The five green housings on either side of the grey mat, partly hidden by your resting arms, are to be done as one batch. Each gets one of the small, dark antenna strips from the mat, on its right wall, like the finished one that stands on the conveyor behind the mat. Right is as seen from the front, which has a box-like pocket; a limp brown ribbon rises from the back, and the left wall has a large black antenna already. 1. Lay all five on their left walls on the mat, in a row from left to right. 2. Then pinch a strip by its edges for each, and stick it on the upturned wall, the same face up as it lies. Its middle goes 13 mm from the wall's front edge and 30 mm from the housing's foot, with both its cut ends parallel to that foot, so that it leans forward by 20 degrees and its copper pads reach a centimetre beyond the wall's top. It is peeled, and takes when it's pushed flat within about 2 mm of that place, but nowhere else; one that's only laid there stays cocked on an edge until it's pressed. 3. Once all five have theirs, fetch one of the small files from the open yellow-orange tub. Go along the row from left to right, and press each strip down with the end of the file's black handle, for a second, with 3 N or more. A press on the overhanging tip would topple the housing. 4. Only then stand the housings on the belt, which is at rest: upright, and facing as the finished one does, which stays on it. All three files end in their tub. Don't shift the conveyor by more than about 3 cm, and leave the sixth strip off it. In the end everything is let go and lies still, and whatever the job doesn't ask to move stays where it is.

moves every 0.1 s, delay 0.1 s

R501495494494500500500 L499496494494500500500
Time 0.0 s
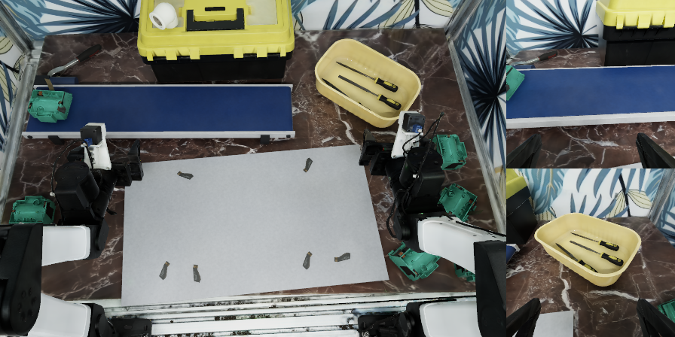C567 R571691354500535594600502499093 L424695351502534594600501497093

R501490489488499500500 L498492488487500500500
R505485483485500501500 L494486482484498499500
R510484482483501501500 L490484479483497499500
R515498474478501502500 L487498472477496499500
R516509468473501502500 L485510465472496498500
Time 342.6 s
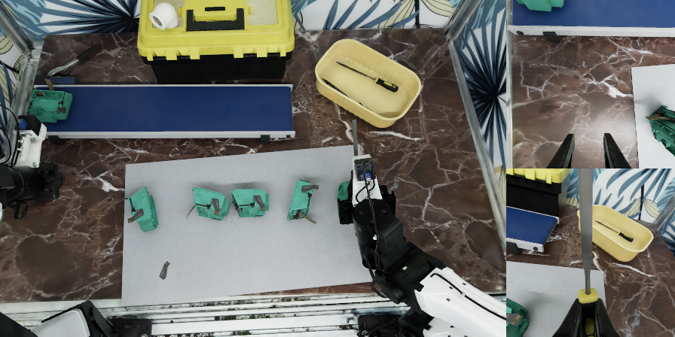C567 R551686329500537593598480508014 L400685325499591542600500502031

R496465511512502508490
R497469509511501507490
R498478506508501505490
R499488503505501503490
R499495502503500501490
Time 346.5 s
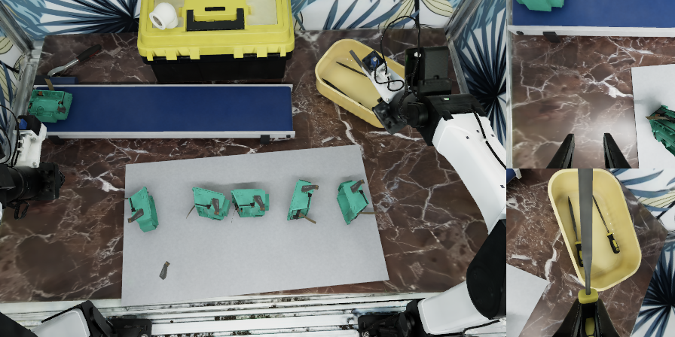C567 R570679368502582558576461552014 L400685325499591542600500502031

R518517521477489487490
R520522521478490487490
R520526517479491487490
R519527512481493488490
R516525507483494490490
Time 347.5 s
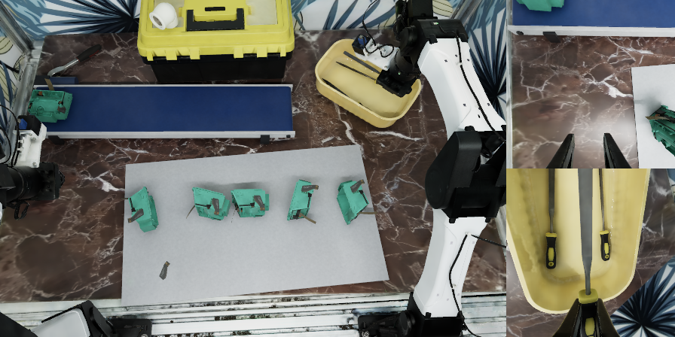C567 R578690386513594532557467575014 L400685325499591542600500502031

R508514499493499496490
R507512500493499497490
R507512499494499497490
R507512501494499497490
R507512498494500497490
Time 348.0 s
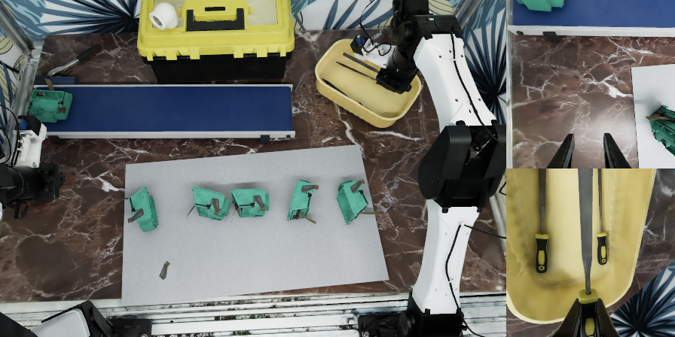C567 R580693389515595529554468578014 L400685325499591542600500502031

R506509498495500498490
R505507495495500498490
R504506495496500499490
R504505495496501499490
R504506495496501499490
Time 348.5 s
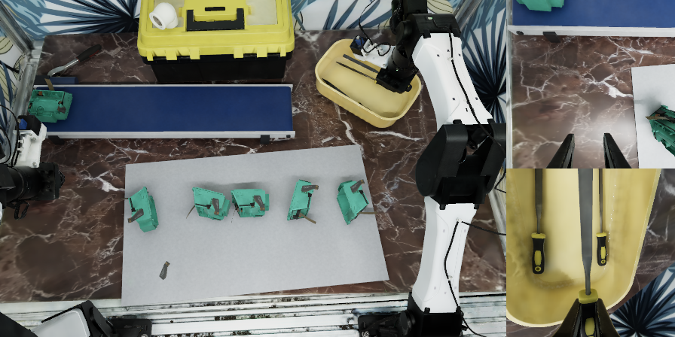C567 R580694389516595527553468579014 L400685325499591542600500502031

R503505496497501499490
R502504497
R501502498
hold
hold
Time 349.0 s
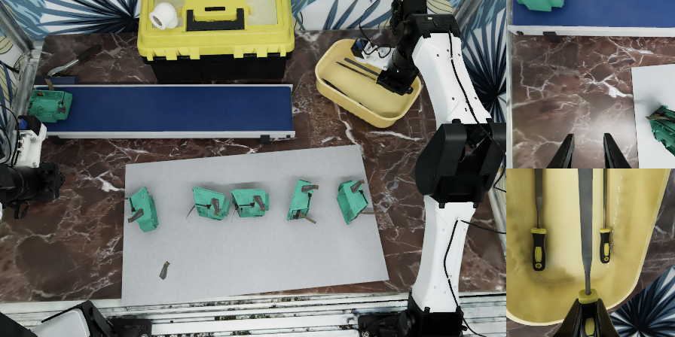C567 R581695388517595525553470579014 L400685325499591542600500502031

hold
R499511501498499501490
R498521502496499503490
R498530503495499504490
R498533504494500505490
R497528505496500505490
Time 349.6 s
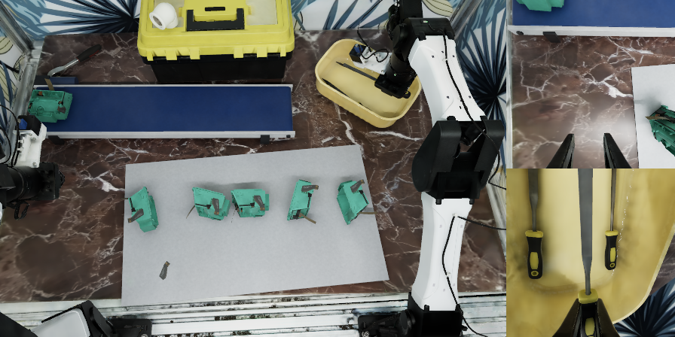C567 R582702389517596520554474580014 L400685325499591542600500502031

R496521508498499505490
R495516506499499505490
R496512505500499504490
R497511503500499503490
R497509503
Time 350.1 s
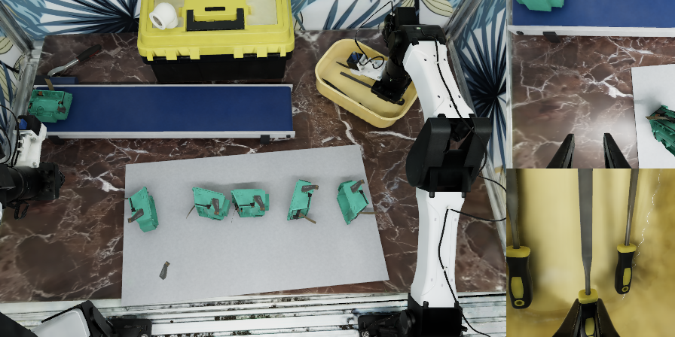C567 R582711390515598516555479581014 L400685325499591542600500502031

R497508503
R497511501
R497513500
R497515499499499503490
R497511500
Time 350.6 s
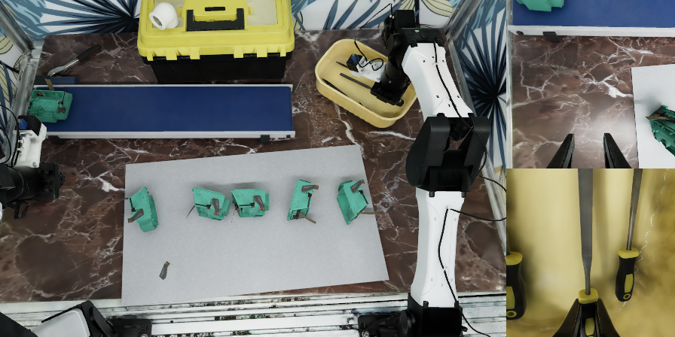C567 R582713391515598517554478581014 L400685325499591542600500502031

R497509501
R496508500
R496507499
R496506499
R496505499
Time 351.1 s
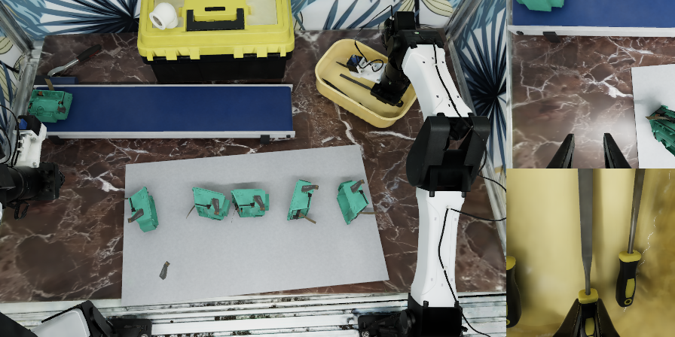C567 R583715391514598517555478581014 L400685325499591542600500502031

R496504499
R498503500
R499502499
hold
R500501499499500500514
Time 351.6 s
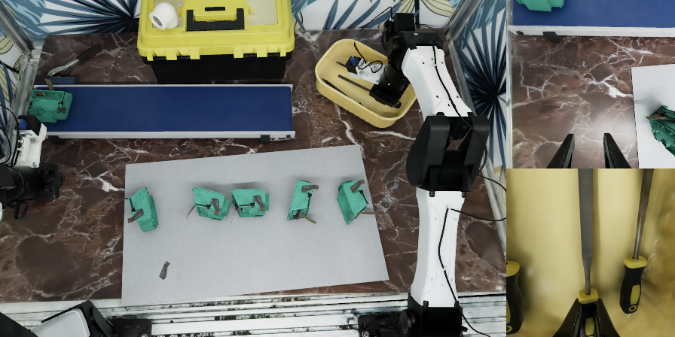C567 R582716391512598517555479581014 L400685325499591542600500502031

R500500499499500499513
R500500499499500499512
hold
hold
hold
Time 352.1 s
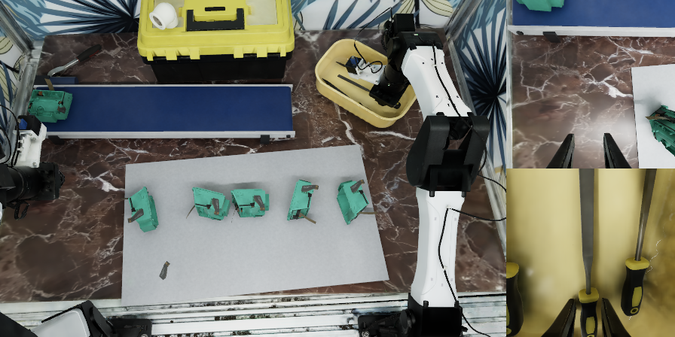C567 R582716391511598516555480581026 L400685325499591542600500502031

R501492498
R501485496499501498500
R500467495502501497500
R499451495505501495500
R498438496508501495500
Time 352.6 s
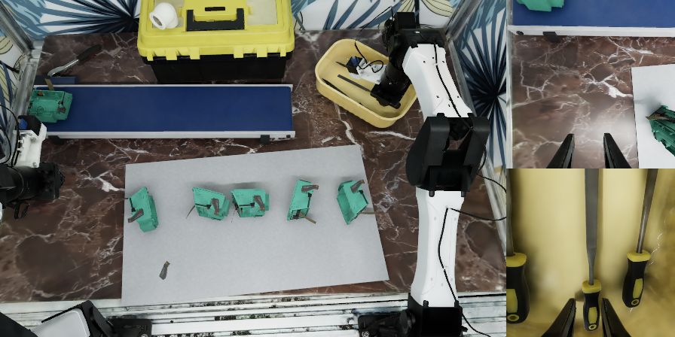C567 R582714390513598514554481582026 L400685325499591542600500502031

R494421499512500495500
R494433502512500496500
R496452502510501498500
R499471502507502499500
R501481501505502499500
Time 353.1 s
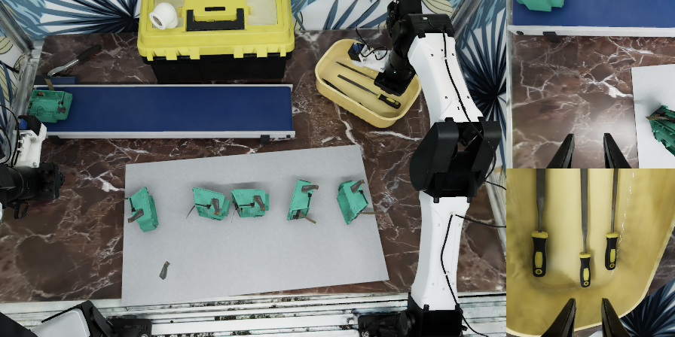C567 R581699389516596521552474581026 L400685325499591542600500502031

R501483501504502499500
R501483501504502499500
R500483502504501500500
R499484502504501500500
R499489502503500500500
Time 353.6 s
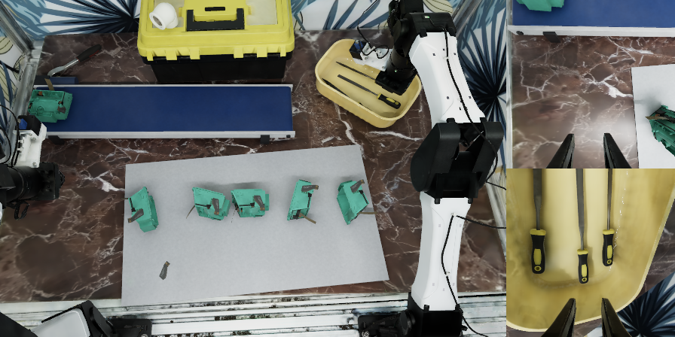C567 R581696389518596523553471580026 L400685325499591542600500502031

R499495501
R499501501
R499504501
R499504501
R500504501
R500504501
R500504501
R500504501
R500504500
R500504500
R500504500
R500504499
R500504499
R500503499
R500503499
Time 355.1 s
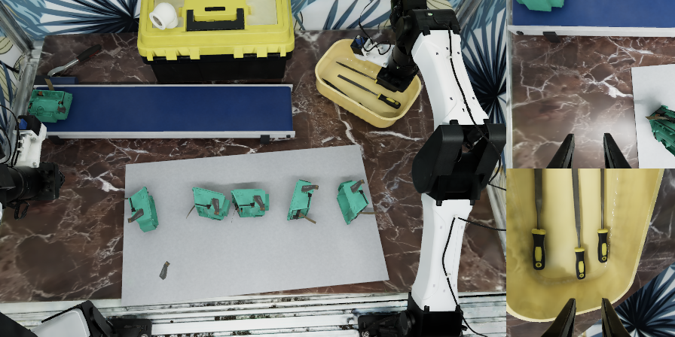C567 R581693389518595524553470579026 L400685325499591542600500502031

R500502500
R500502500
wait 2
R497499494500507504517
R493496487499515508517
R490493479498522511526
R488486473499525514518
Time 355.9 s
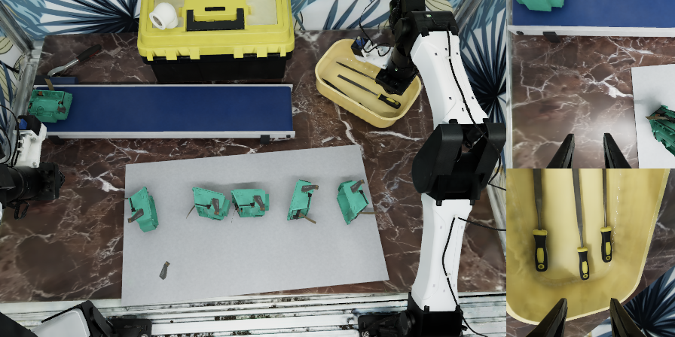C567 R581695387517596521559473576046 L400685325499591542600500502031

R486481470499527515526
R486474469500528515517
R486470472501529514526
R485474471500529514518
R486478470498529514510
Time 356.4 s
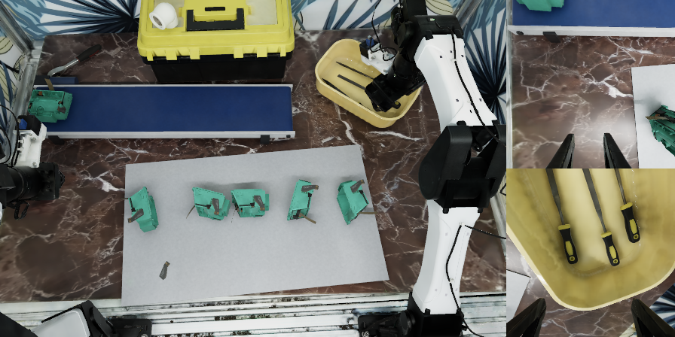C567 R577694377509599513582485555088 L400685325499591542600500502031

R486481470497528513500
R486482471497528512500
R487483470496528512500
R487482471496528511500
R487483471496528511500
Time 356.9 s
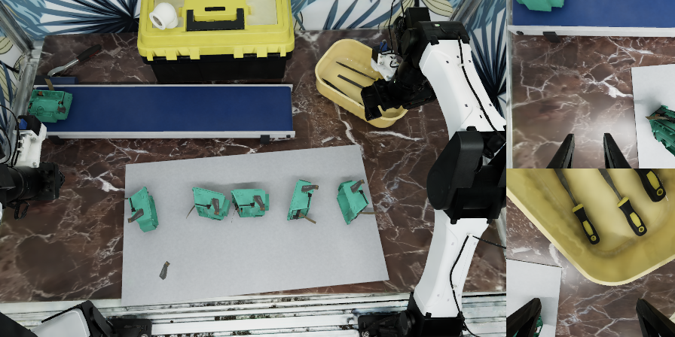C567 R573693366500600504597500523092 L400685325499591542600500502031

R487483471495528510500
R487484470495528510500
R487483472495528510500
R488484471494528509500
R488484473494528509500
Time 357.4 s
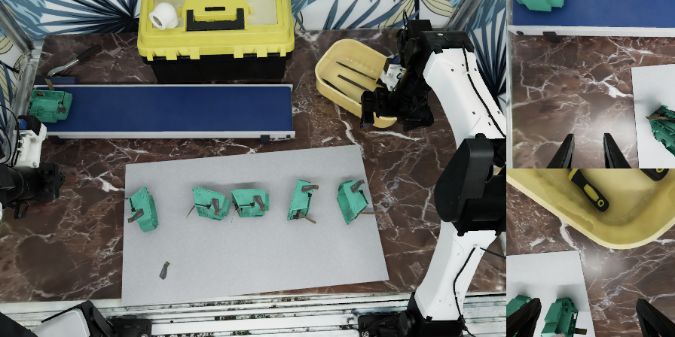C567 R569692357492600497600508495092 L400685325499591542600500502031

R488485472493528508500
R488486471492528508500
R488486471491528508500
R488487471491528507500
R488488471491527507500
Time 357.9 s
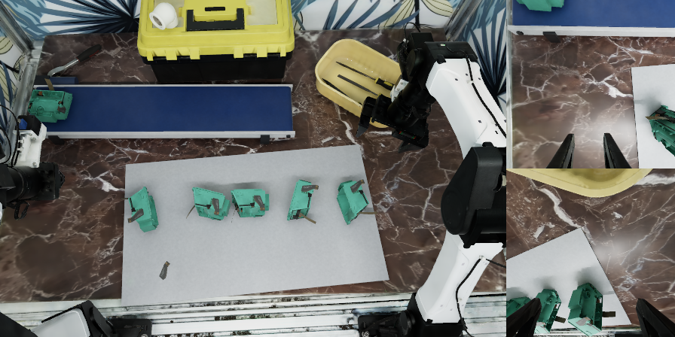C567 R565692348483598491592512464092 L400685325499591542600500502031

R488490471490527506500
R488490472490527506500
R488492473490527505500
R489494473490526505500
R490495476491524505500
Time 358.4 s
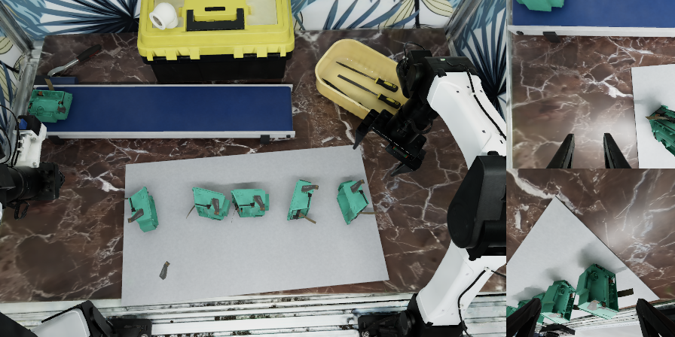C567 R562693338475595483577508437092 L400685325499591542600500502031

R491495479492522504500
R491494483494519503500
R493494486495516503500
R494493489496513503500
R495493490497511503500
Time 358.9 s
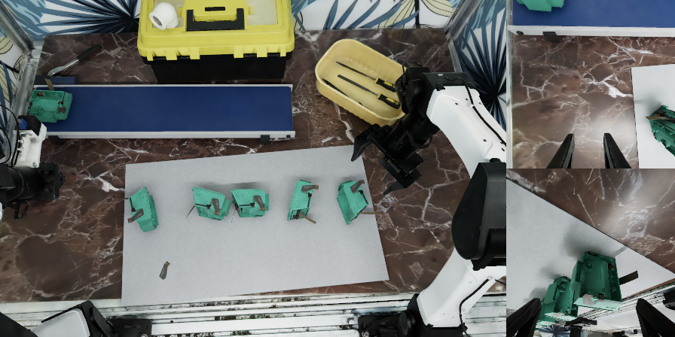C567 R559696331469593478560501420092 L400685325499591542600500502031

R496493489497510502500
R496493488497510502500
R496493489497509502500
R497492492498507502500
R498491495500505502500
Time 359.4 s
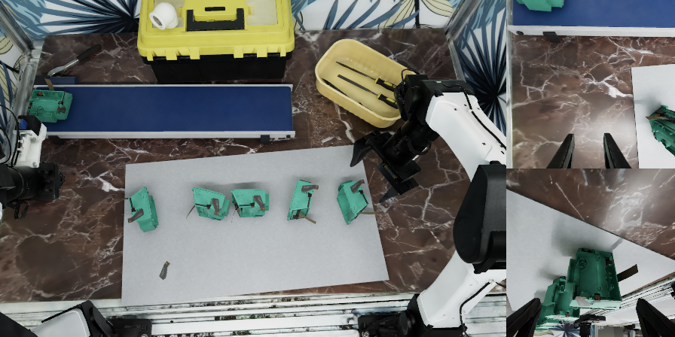C567 R558697328467591476554498416092 L400685325499591542600500502031

R499490496501504502500
R499490496501503501500
R499490495500503501500
R499490495
R499491495
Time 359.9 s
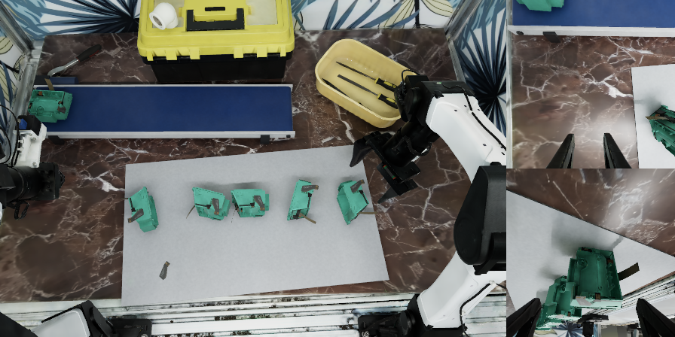C567 R558696328466591477552498414092 L400685325499591542600500502031

R500494495
R500498495
R500500496
R500501498
hold
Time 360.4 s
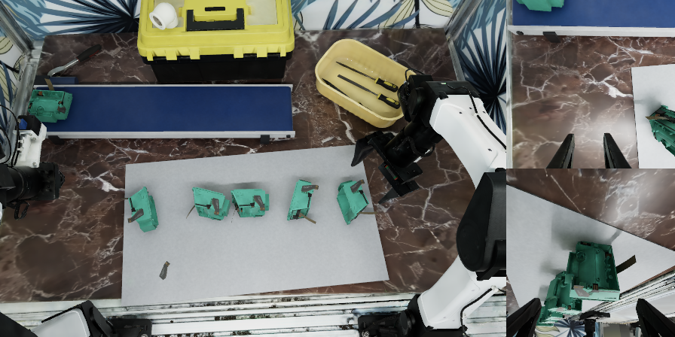C567 R558694327465591478550498413092 L400685325499591542600500502031

hold
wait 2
R494513500502500500500
R488525500503501500500
R485532497503500500500
R484530500504500500500
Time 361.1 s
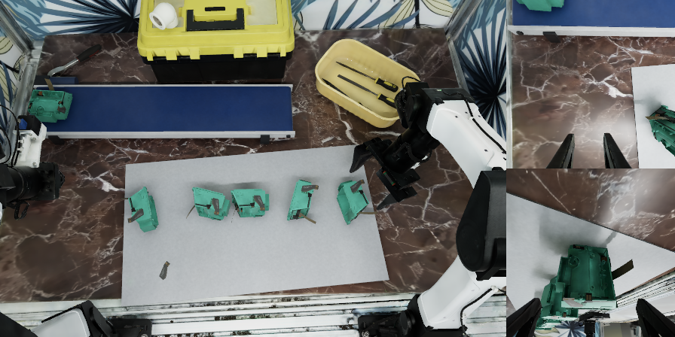C567 R557699324465590476549496413092 L400685325499591542600500502031

R487522504505500501495
R490517506505500501495
R493511507504500500492
R494508506504499500494
R495506505503499500492
